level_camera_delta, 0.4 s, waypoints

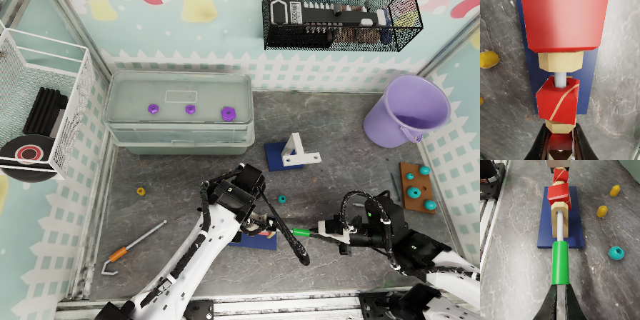R 249 664 76, -81 58 9, 11 0 99, 7. L 12 657 98, -1 100 0, -10 0 -99, 20. Camera 750, 6 91 40, 100 -7 0

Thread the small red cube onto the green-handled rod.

R495499500500500500499 L500501500500500499480
